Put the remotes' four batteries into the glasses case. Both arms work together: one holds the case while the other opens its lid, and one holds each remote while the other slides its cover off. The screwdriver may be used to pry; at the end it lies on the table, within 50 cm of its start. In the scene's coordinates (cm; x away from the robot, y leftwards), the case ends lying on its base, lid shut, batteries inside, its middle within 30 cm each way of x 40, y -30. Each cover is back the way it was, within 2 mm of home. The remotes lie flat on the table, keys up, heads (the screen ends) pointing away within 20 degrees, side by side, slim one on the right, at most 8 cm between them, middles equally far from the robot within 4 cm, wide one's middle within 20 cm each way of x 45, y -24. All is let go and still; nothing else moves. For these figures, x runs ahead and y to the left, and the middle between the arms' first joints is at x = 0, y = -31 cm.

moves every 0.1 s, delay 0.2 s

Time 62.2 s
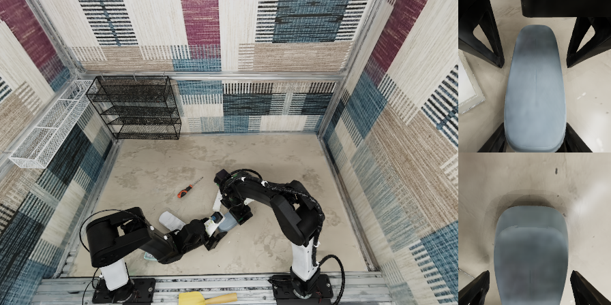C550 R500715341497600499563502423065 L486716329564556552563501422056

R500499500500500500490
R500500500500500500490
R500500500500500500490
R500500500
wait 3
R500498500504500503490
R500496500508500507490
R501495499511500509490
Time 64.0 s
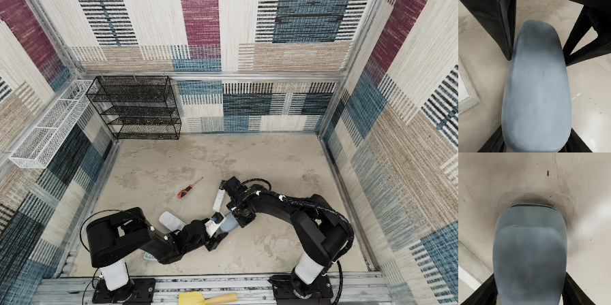C550 R501713340483597517560524424061 L487716328566556551561500421056

R496497503503499502490 L498501501
R496497503503499502490 L498501501
R496497503502499502490 L498501501
R496497503 L498501501
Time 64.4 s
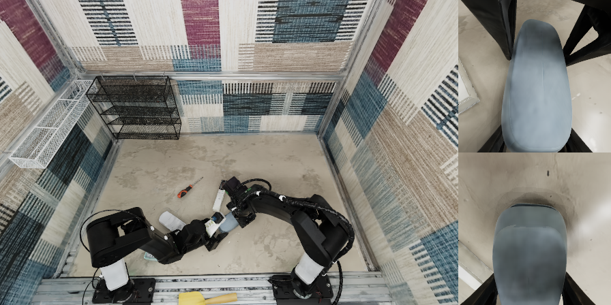C550 R501713340482597518560525424061 L487716328566556551561499421056

R497497503 L498501501
R497497503 L498501501
R498498501
R499498500
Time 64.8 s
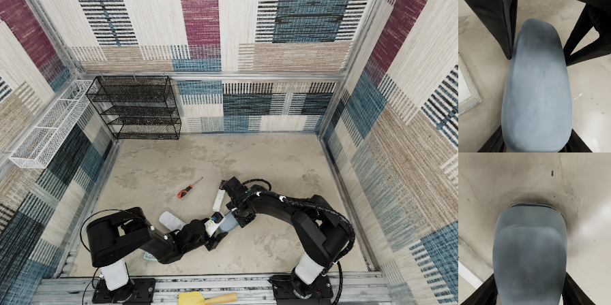C550 R500713341481596520561527425061 L486716329565556551562500421056

R499498500
hold
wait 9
R500497500504500504490
R501496499508500507490
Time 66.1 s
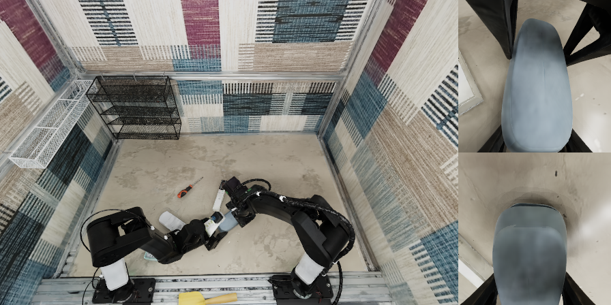C550 R500712341481596520561527425061 L486716329565555552562500422056

R501495499512500510490
R501494499514500511490
R499494500515499511490 L498502500
R498494501515499511490 L498502500
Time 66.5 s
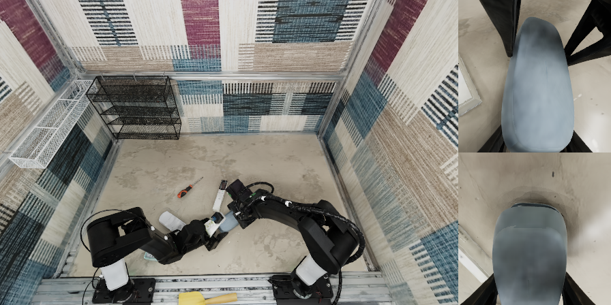C550 R501711340475593527558537427061 L487716328566555552561501421056

R498494501516499512490 L497502500
R498494501516499512490 L497502501
R497493502518498512490 L497502501497498500490
R497492503518498512490 L497502502497497500490
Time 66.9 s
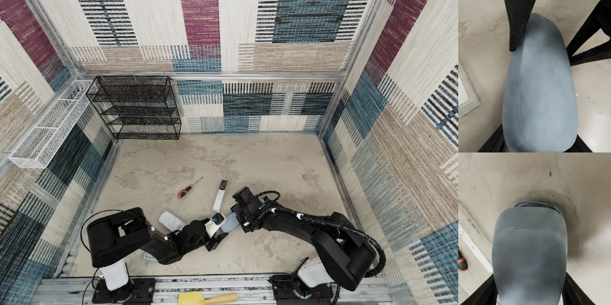C550 R502710339465586538552551432061 L487716328566555551559503419056

R497491503519498512490 L496501503497496499490
R497490504519498511490 L496501503497496499490
R497490504520498512490 L496501504497496499490
R497490504520498512490 L496501504497496499490
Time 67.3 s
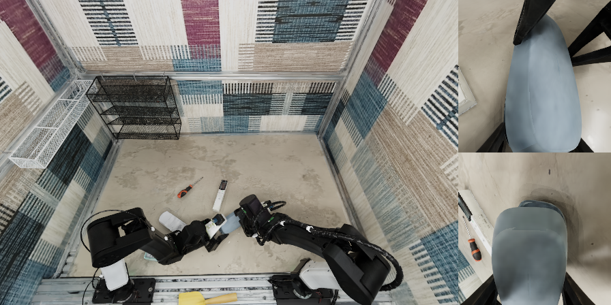C550 R503710338457576548546565439061 L487716327567555550558503419058

R496490505517498509490 L496501504497495499490
R496491506512498506490 L496501504497495499490
R495492506509499504490 L496500504497495499490
R495492506508499503490 L496500504497496499490
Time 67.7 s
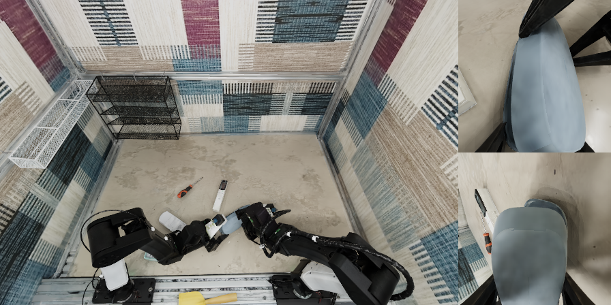C550 R503709337451568555541574446061 L487716327567555550558504419059

R496492506508499503490 L497500504498496499490
R496493506508499503490 L497500504498496499490
R496493506507500503490 L497500504499497499490
R496493506506500503490 L497500504
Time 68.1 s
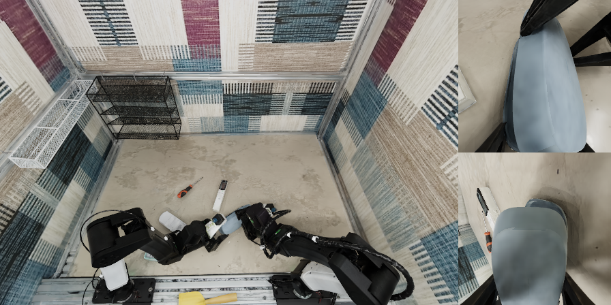C550 R503709337450566556541575448061 L487716327566556550559501419059

R497494505505500502490 L498500504
R497494504503500502490 L498500503
R498495503 L498500502
R498496503 L499500502
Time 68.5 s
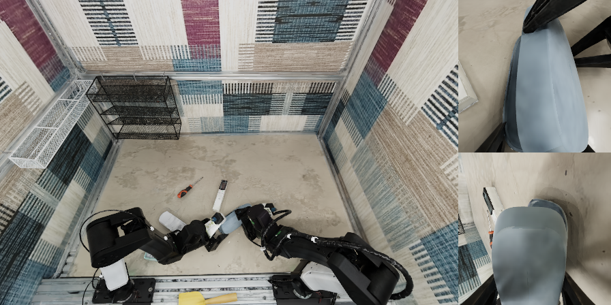C550 R503708338449563558541577451061 L487716328566556550561500420059

R498496503 L499500502
R498496502 L499500502501499501526
R498496502 L499500502501500501526
R499497502 L499501501502500502523
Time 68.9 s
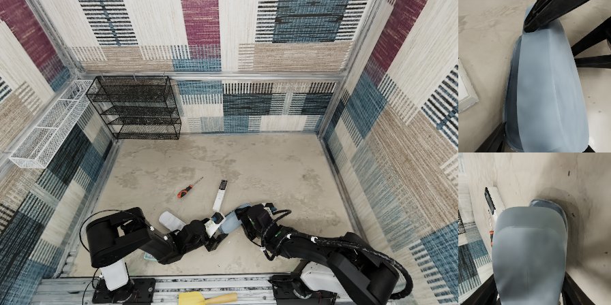C550 R502708338449563559541578452061 L487716328566556551562499421061

L505501492503506503500
R502504498 L508502489503509503500
R502504498 L508502489503509503500
R502504498 L507501490503509503500
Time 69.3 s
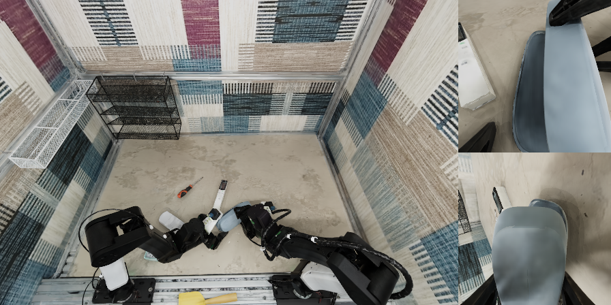C550 R501706339448560561539580454061 L484716331562555555568497427083

R502503498 L507501491502508502500
R501502498 L506500492501506501500
L506500493500505500500
L505499495500504499500
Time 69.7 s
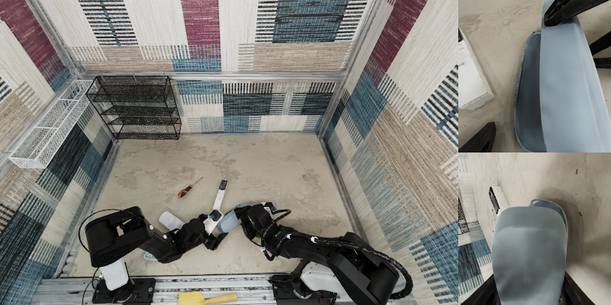C550 R502707338448562559540578452061 L485716330562556554565501424084

R499498501501500500518 L497487492
R500498501501500500518 L489474489
R500498501501500500513 L487472489
L483464495497494498500
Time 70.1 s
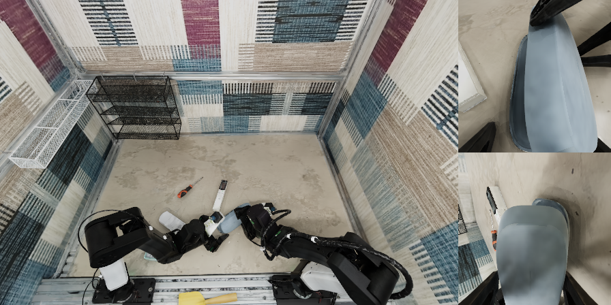C550 R502707339448562559539578452077 L484716327564558550561501421084

R501502500 L477465499493488498500
R501502500 L479475501493488499500
R501502500 L479482506490484499500
R501502500 L477493511486481501500
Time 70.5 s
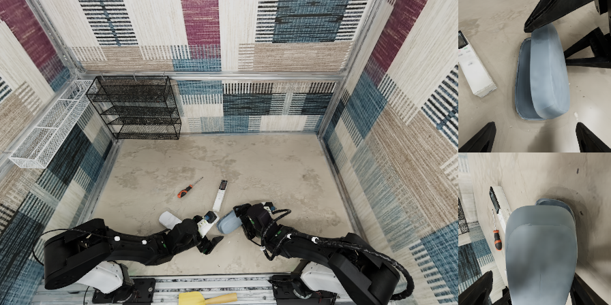C550 R502706339448562559539579452077 L479705323563560549564496423084

R507494491 L477489515485477500482
R514485483 L479480520487474497482
R515476474503496496500 L478480521487472496490
R513479467503491491500 L476484520487471497500
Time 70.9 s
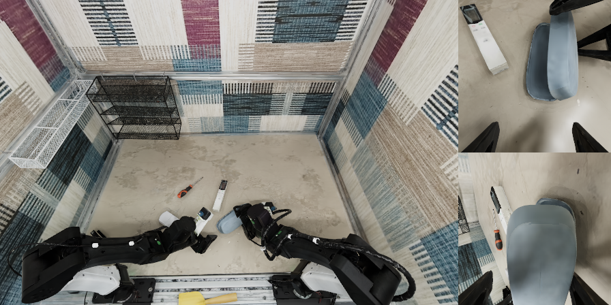C550 R502702338447559561537581454077 L473705323554570547574488433067

R507491466503486484500 L475485520487471498500
R502497471505484479500 L476484520488471498500
R498496476508483478500 L475483520489470498500
R496494479510482479500 L474484519490470498500
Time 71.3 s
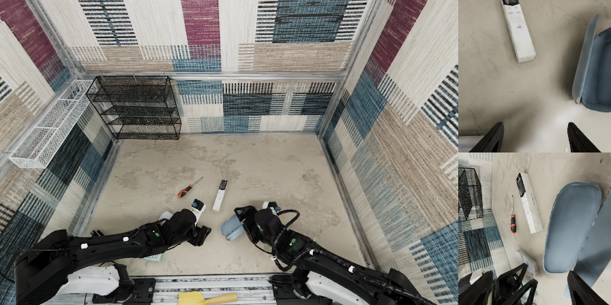C550 R502691329441555558544583466077 L467704326542578546587480455067

R495492483513482480500 L473486517490470498500
R493492485514482481500 L472487517490470499500
R490494487515482482500 L471488517490470499500
R488495489516482483500 L471490516490471500500
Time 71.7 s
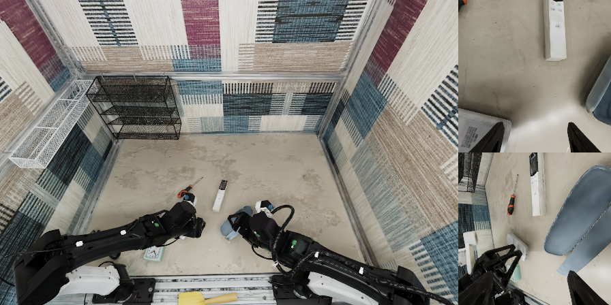C550 R497687322438558553561578487077 L461702329530585543595477480067

R485499491516482483500 L470493514490471501500
R483500493517482483500 L471495512489472501500
R479501495518482485500 L471495511489472501500
R476499497519482487500 L471496511489472501500
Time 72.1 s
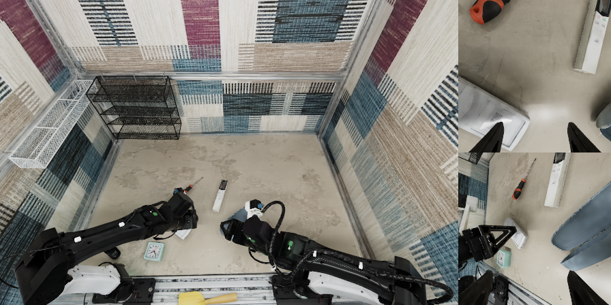C550 R492687317436560548572568511077 L453701332518591538597478508067

R473498499520482488500 L471497509488473500500
R470498500521482489500 L471498508488473500500
R468498501521482490500 L471498507488473500500
R467499501521482491500 L472498506488474500500
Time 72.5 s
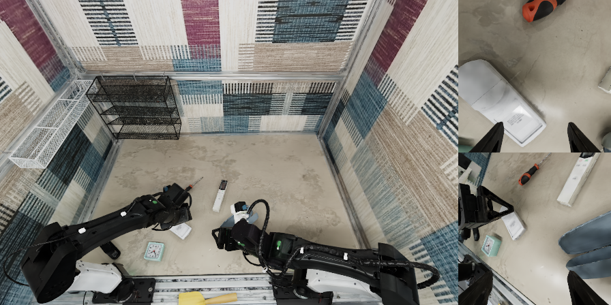C550 R485689315436562544576554535077 L445702334508596527592482534067

R466499501522482491500 L472499506488474500500
R465499501522482492500 L472499505488474500500
R464499501522483492500 L473499505488474500500
R464499501522483492500 L473499504488474501500
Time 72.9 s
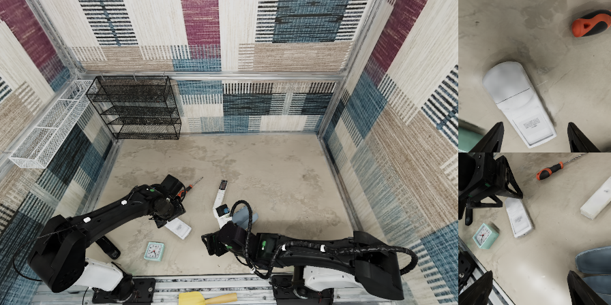C550 R476692314434562542572537558077 L438703336503599515581489557067

R463501501523483492500 L474499504488474501500
R463504502523483492500 L473500502487474501500
R466513506520486493500 L480498501491481501500
R471518509517489495500 L487496499495487501500
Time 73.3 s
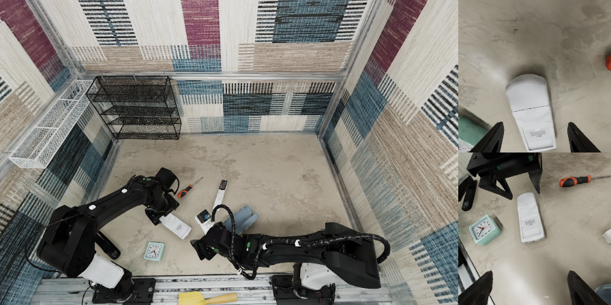C550 R465695314433561542563517576077 L431704338502600502565497576067

R477519510514491497500 L494495498498493502500
R484509508510494499500 L495495500499495502500
R488505508507497502500 L495494501500496502500
R490504509504499503500 L495494502500496502500
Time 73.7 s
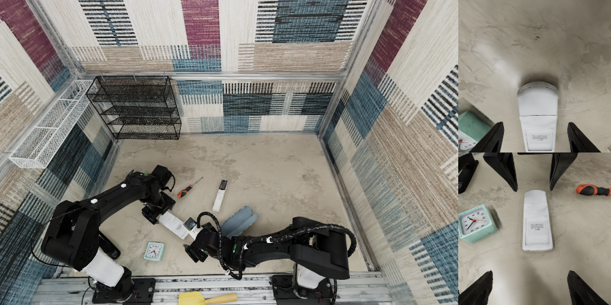C550 R459704315433561542554502584077 L429705338503600498559500581067

R492509509502500503500 L495496502501496502500
R495512509 L495497501501497502500
R496509507 L495499501
R496509505 L496499501
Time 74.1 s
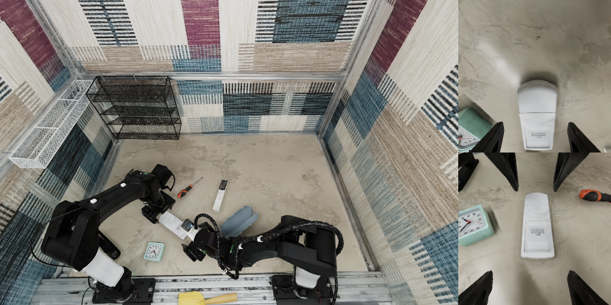C550 R456706317431559543554501584077 L429704338502600498557501582067

R497509504 L497499501
R498511504
R499511504
R499509503
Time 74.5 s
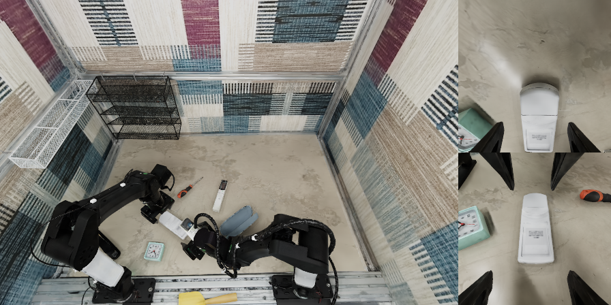C550 R455708319431557544554501584077 L428704338501600498556502583067

R500507501
R500505500
R501505500
R501506500
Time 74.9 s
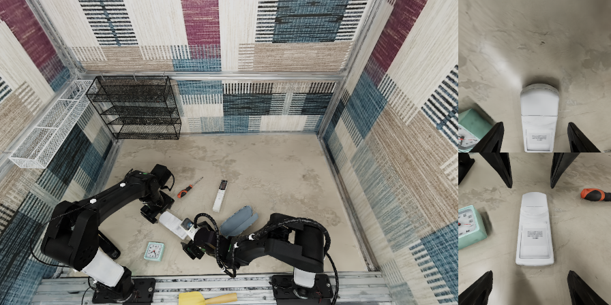C550 R455709319430557544554501584077 L428703338501600498556501583067

R501506500
R502506500
R502504500
R502503500
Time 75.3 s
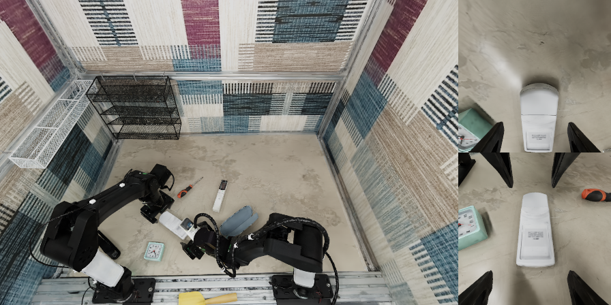C550 R455709319430557543554502584077 L428703338501600498556501583067

R502503500
R502503500
R502503499
R502502499
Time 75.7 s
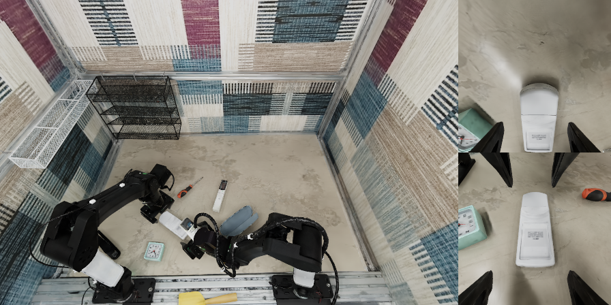C550 R455710320430557543553502585077 L428703338501600498556501583067

hold
hold
hold
hold
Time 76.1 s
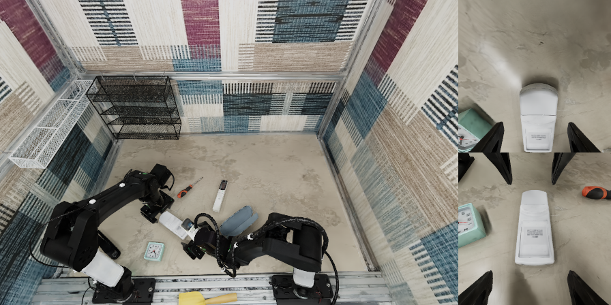C550 R455710319430557543553502585077 L428703338501600499556501583067

R495506505
R490511509
R488512510
R484505511
R482497510502499504500
R481495510502499504500
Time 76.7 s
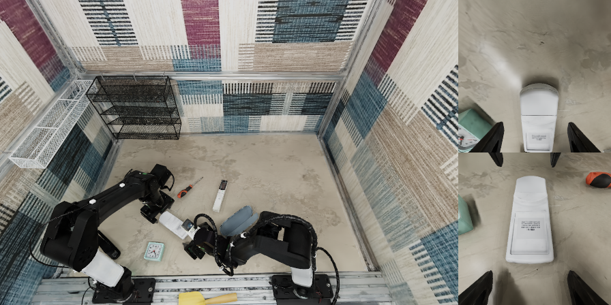C550 R455717321433561543554500584077 L428703338501600499556501583067

R485496508501499504500
R486497507501499503500
R487497506501500503500
R486497506501500503500
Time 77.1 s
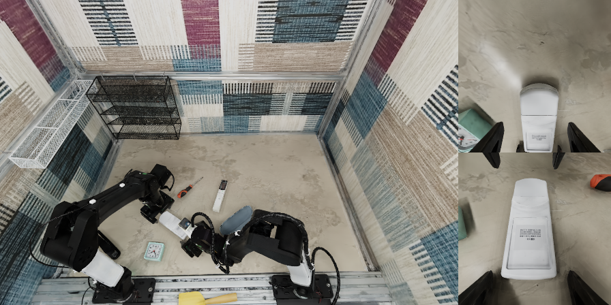C550 R452718323432560543553500585077 L428703338501600499556501583067

R486497507501500503500
R489498506
R492497504
R495498503
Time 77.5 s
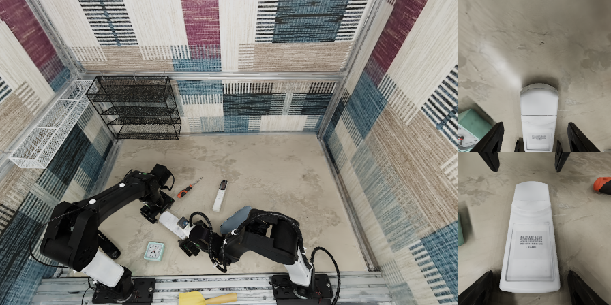C550 R449719325431558543553501585077 L428703338501600499556501583067

R495498502
R495498502
R495498502
R496498502
